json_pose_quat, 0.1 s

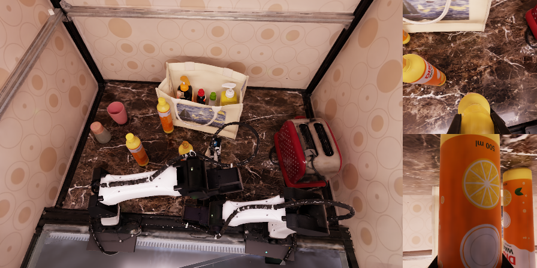R 158 -62 123, 88 6 -46, -6 100 1, 48. L 159 -60 272, 61 -14 -78, -22 -98 0, 30. Camera -119 -42 977, 50 3 -87, 6 -100 0
{"right": {"position": [0.158, -0.062, 0.123], "rotation": [0.518, -0.025, 0.855, 0.018], "gripper": 0.048}, "left": {"position": [0.159, -0.060, 0.272], "rotation": [0.036, 0.937, -0.102, 0.331], "gripper": 0.030}}

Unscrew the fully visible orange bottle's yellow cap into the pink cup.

{"right": {"rotation": [0.513, -0.025, 0.858, 0.018], "gripper": 0.086}, "left": {"position": [0.164, -0.053, 0.271], "rotation": [0.028, 0.941, -0.102, 0.323], "gripper": 0.000}}
